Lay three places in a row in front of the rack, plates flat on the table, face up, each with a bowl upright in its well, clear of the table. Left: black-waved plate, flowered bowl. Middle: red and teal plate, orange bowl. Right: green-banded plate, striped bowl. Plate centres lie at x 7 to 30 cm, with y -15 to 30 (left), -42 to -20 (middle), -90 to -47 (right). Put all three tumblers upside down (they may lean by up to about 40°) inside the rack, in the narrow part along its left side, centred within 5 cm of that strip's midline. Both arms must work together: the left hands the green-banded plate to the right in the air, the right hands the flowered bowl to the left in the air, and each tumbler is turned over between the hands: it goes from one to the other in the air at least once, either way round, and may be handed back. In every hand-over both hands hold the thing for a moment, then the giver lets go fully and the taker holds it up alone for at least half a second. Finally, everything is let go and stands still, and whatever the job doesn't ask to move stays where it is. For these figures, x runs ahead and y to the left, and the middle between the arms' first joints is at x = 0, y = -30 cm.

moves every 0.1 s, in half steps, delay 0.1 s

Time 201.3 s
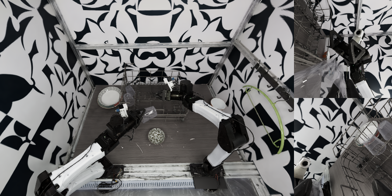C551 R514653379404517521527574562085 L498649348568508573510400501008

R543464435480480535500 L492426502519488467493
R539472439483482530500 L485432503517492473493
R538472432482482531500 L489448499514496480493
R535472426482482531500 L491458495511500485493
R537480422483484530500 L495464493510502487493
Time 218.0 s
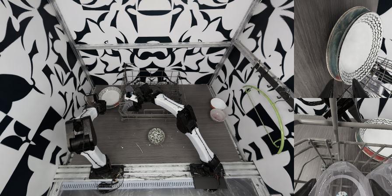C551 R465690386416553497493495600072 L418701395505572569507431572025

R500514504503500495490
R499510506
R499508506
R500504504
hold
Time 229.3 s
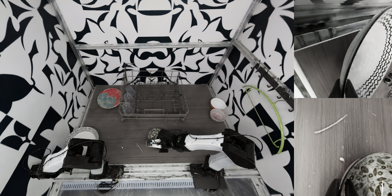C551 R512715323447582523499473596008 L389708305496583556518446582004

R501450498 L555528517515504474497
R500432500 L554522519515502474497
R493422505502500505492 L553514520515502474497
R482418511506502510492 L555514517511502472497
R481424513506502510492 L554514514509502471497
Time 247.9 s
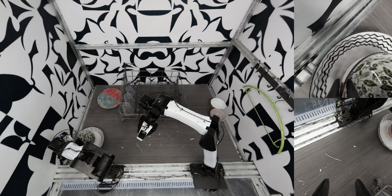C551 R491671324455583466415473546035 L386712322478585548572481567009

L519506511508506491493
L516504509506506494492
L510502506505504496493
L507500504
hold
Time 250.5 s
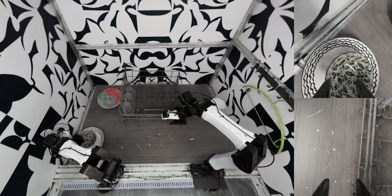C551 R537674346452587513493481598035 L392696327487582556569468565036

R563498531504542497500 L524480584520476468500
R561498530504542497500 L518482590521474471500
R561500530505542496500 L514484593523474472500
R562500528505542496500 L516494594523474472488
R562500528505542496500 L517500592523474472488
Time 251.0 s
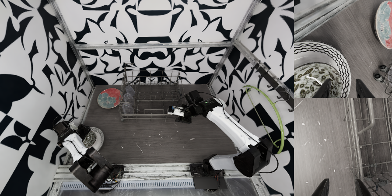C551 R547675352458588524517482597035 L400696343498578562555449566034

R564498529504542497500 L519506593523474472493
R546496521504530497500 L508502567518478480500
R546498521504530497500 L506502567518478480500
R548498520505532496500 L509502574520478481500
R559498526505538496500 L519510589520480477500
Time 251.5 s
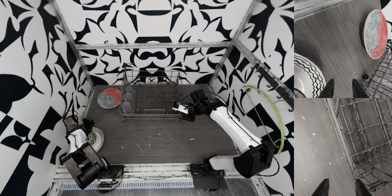C551 R556675356465589530535482592035 L404699357503572569540435565025

R547498519506530497500 L511506566516482484500
R548496520506532497500 L503500568518480485500
R550498521506534497500 L502498574520478484500
R560496527506538497500 L513508587521478480500
R548496520506530497500 L507504566516480484500
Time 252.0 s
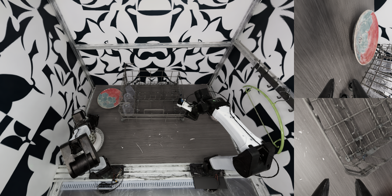C551 R565676360473589536551482584035 L410703370508565575525426562025

R548496520505530496500 L505498569518478485500
R549498523505534496500 L505494576521478482500
R559498529505540496500 L514504590522478478500
R548498525505532496500 L504496571518480485500
R558498532505538496500 L489476551517484494500
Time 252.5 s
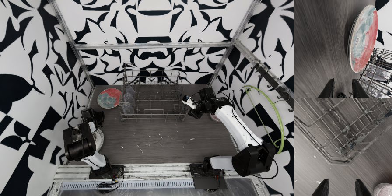C551 R573676363481590540566481573035 L416709382511560579509420560025

R570498542506544494500 L479458537518486501500
R587500553507552495500 L479462529516490504500
R591500558508556493500 L484472521511492504500
R571496549508544493500 L486476517509494505500
R569496553510542494500 L489482515507494504500
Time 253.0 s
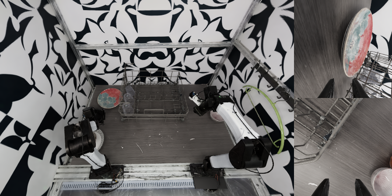C551 R586679369494591540582481554035 L415707386509556583504417555025

R573498555510542494500 L492486509503496502500
R574500553510542494500 L497494505
R576504557508542493500
R577506559509542492500
R579506563509542492500 L504502497
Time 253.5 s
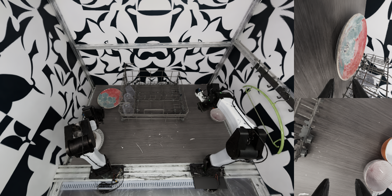C551 R597683377505592540592480534035 L414705388506554584504416553025

R582508562509542492500 L504502497
R584508563509544492500 L502502497
R584508563509544492500
R586510564509544492500
R585512561509544492500
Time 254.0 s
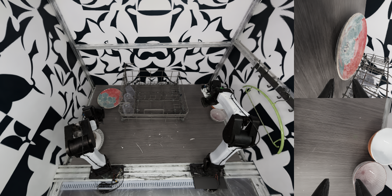C551 R610688388516592537597479512035 L414705388507554584504416553025

R581510557509542492500
R564502541509532492500
R557498534508528491500
R550496530508526491500
R550496530507526492500
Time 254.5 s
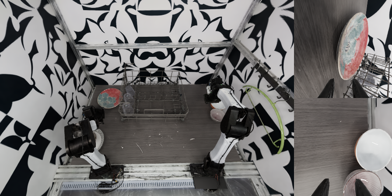C551 R620692396524591534597477494035 L414706387507554584504416554025

R546502524504524493500
R543500517504520493500
R537500512502518492500
R533498507501516494500
R532498509501516494500
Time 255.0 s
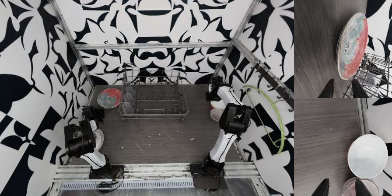C551 R625694401528590533596476484035 L414705387507554584504416554025

R533498507501516494500
R532500504499516493500
R528498500499512493500
R523496497499510493500
R521496496501508494500
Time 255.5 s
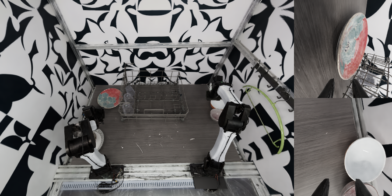C551 R628695403530590532595476480035 L414705387507554584504416554025

R519494495501508494500
R519494495500508496500
R519496495500508496500
R516494495500506496500
R511496497500504496500
R504496500
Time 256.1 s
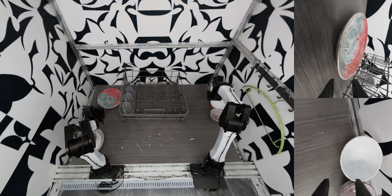C551 R630694402532590531594474477035 L414705387507554584504416554025

hold
hold
hold
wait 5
R502528508 L506512510504500500500
R507558516 L509522521507500499500
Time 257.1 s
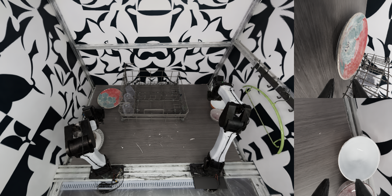C551 R631694402533589531593473476035 L414705387507554584504416554025

R508556514 L510522519505500498500
R511572513 L512534523505500496500
R514574515 L513532526507500495500
R520570518 L512532532509498496500
R522570517 L511532534507498495500
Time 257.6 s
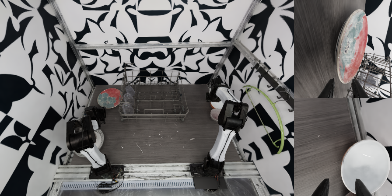C551 R632703405534589530593473476035 L416709391508551586505414551025

R522564514 L505522535506498497500
R519558515 L502514538506498497500
R512544511 L500508541506498497500
R506530506 L501508544505498498500
R502520501501496503477 L500508532
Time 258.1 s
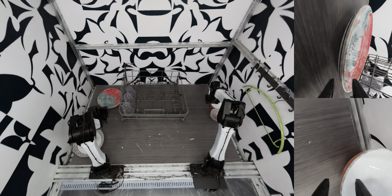C551 R635712408534589530593473475035 L417713396508550586504413549025

R500514500501496503477 L502508522
R501516498499496502487 L500506512
R500516496 L500506512
R500516496 L501506510
R500512496 L501506510
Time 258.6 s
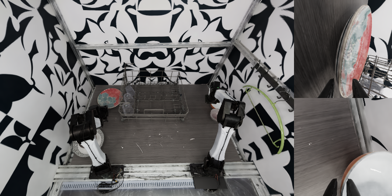C551 R635713409534589531593473476012 L417714398508549587505413549025

R499508497 L501506510
R498504499 L501504507
hold
hold
R500500500500502500488 L500500500500500500486
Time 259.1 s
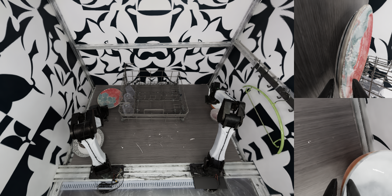C551 R635714408533589531594473477012 L417715399508549587503413548025

R500500500500502500488 L500500500500500500486
R500502500500500500495 L500500500500500500493
R498502499500500500495
R498500499500500500495
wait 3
R501488503 L500500500500500500489
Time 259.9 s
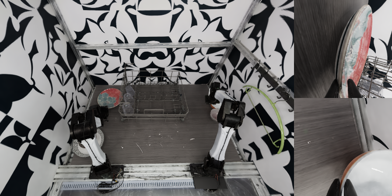C551 R635714408533589531594473477005 L417714399508548587503413548012

R502474508 L500500500500500500489
R505446512
R505420516
R506396517 L498488499
R507392513 L498476499
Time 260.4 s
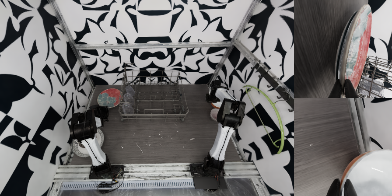C551 R636708410533589531594474477005 L417715399507549587504413548004

R503422502 L498476499
R500460491 L492456498
R497490485492500502495 L488442498
R498494487495500502495 L485434498
R501490494 L485430503506500501497
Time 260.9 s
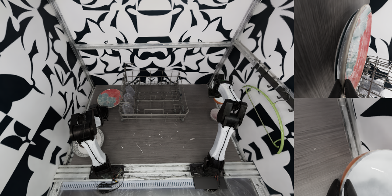C551 R636698412533589531594474477005 L418713398508552585503414552004

R503484499 L480426507511500501497
R504484500 L478422511514500503497
R503484502 L477420512516500504497
R504484505 L478418515518500505497
R503486504 L479416518520500505497
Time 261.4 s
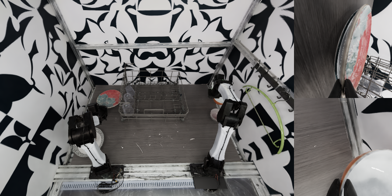C551 R636698411532590530594474477005 L417711396509556582501417556004

R503488502 L478412520522502506497
R502492501 L479410520522502506497
R502492501 L481412521524502507497
R502492501 L483416522525502509497
R500492500 L485418523525502509497
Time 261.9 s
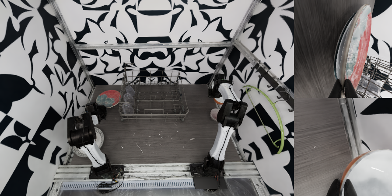C551 R636698411533590530594474477005 L415710396509558581500419558004

R500492500 L486418524525502509497
R499492502 L486418524525502509497
R499494502 L488420525525502509497
R500494500 L492430526525504509497
R500494500 L498452520519504506497
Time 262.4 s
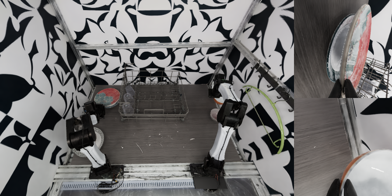C551 R636698411533590530594474477005 L413704397507554584500416555004

R500494500 L503478511511504504497
R500494500 L504496505
R500494500 L503502502
R500494500 L504504500
R502494501 L503504499
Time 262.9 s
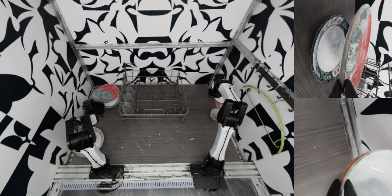C551 R636697411533589531594474477005 L413700399507549587503413549004

L503506499
L501508498
L501508498
L502508497
L501508498
L502508497
L501508498
L502508497
L501508498
L501508498
L501508498
L499508497
L505466475497494496497
L511424456497488494497
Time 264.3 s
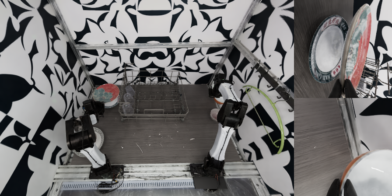C551 R636697411533589531594474477005 L413699399507548587504412548004

L516384435498484492497
L514354430500478491497
L517354429499478490497
L521376427492478486497
L530394423486484488497
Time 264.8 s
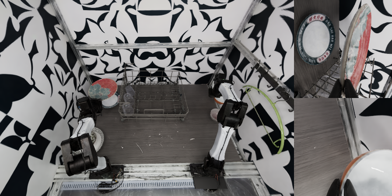C551 R637696411533589531594474477005 L417675389503544590498410544004

L540400417485488489497
L559408412485500494497
L573412410486508497497
L576434419487514499497
L572454426487518502497
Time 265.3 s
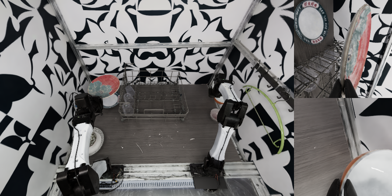C551 R637696411533589531594474477005 L428654375506546589497411546004

L566470432486518504497
L543482448488512505497
L546476450492516507497
L552468449495518509497
L566458443497524510497
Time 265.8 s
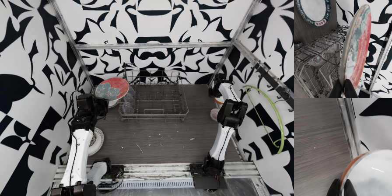C551 R637696411533589531594474477005 L441649366518551584504414551004

L552460453501518507497
L545460452502516508497
L546466450500516509497
L556464445499520511497
L545466452500516509497
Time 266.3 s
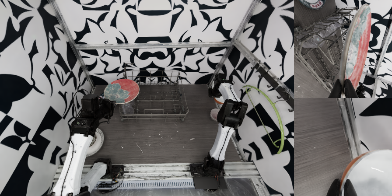C551 R637696411533589531594474477005 L455644358531552580516415550004

L537466447502514505497
L535470442503514506497
L542470434503516506497
L533472445503512504497
L523472442505508498497
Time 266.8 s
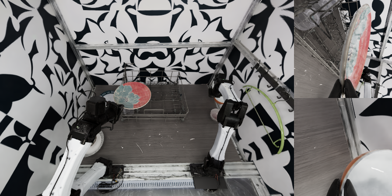C551 R637696411533589531594474477005 L468640348544552573527415545004

L519476437507506495497
L521478427510508494497
L515486440507506495497
L505502443507500492497
L500514443507496492497
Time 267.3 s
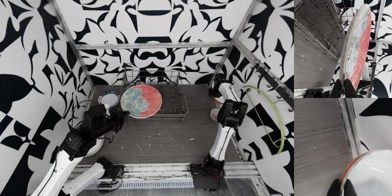C551 R637696411533589531594474477005 L476634334558544569529410533004

L498518435509496489497
L494504453510494487497
L486504464512490484497
L482512471515486481497
L491530463515490481497
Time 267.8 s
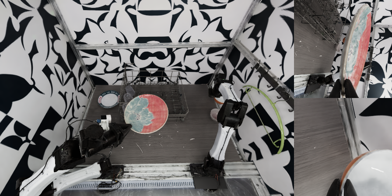C551 R637696411533589531594474477005 L480637317570536562526407524004

L495546476513498485497
L488554509510494487497
L482554536509486489497
L493558533509502496497
L514560515506526501497
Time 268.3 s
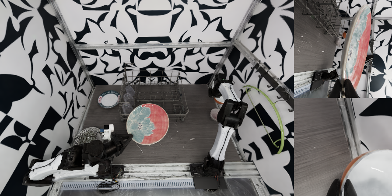C551 R637696411533589531594474477005 L480651312575529559523404518004

L528566511504540505497
L534540489505544503497
L547534474507558499497
L550534476509562500497
L539550499508552502497
